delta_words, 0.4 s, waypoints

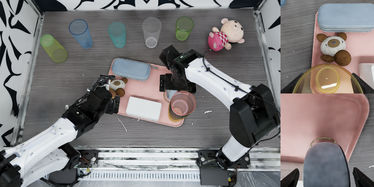R 121 795 276, 0 100 0, 100 0 -5, 89. L -164 798 250, 13 77 63, 98 2 -22, 80. Camera 873, -3 95 31, 100 3 0

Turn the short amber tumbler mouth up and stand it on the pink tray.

R left 1 down 9 tipaway 0 open 1 L right 1 down 2 away 3 tipaway 0 close 7
